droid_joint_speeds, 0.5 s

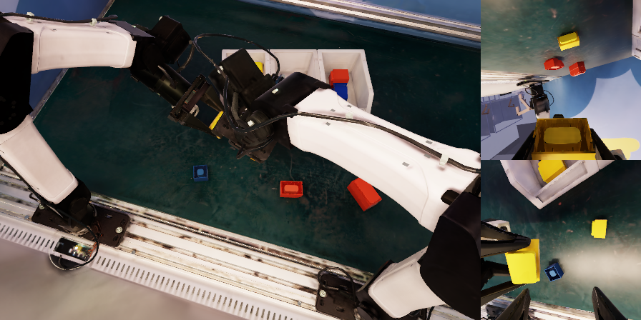R joints 58 94 73 -43 3 69, 217 18 146, 27 32 -91, -16 -91 -37, 58. L joints -17 98 58 -40 61 -86, 250 73 128, -18 -85 -49, 92 -32 22, 47. Camera -87 -78 699, 42 13 -90, 28 -96 -1

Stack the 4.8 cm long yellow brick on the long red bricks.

[0.03, 0.05, 0.01, 0.05, 0.03, 0.07, 0.40, 0.00, 0.06, -0.05, 0.09, 0.00, 0.01, 0.98]
